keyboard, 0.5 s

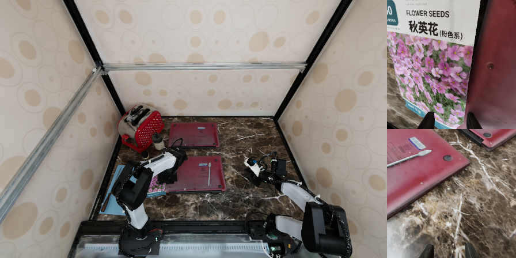R 288 835 373, -63 61 48, 61 0 79, 33. L -163 869 330, -36 93 -9, 92 37 15, 32. Camera 907, 0 77 63, 100 0 0

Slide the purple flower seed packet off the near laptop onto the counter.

L> a1 w22 i1 l4
